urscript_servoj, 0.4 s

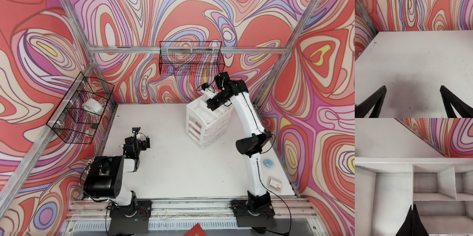R joints 19 135 160 -88 -10 -19, 473 -112 254, 37 31 -88, 63 -77 -1, 2. L joints -1 88 20 43 -2 0, 376 307 76, 91 3 -42, 2 -100 -1, 93. Camera -123 75 879, 63 -1 -77, -1 -100 0
servoj([0.3292, 2.3480, 2.7880, -1.5426, -0.1671, -0.3243]) # right
rq_move(250) # right
servoj([-0.0244, 1.5357, 0.3411, 0.7553, -0.0305, 0.0084]) # left
rq_move(0) # left

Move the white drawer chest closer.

servoj([0.3199, 2.3205, 2.8212, -1.5632, -0.1675, -0.3202]) # right
rq_move(255) # right
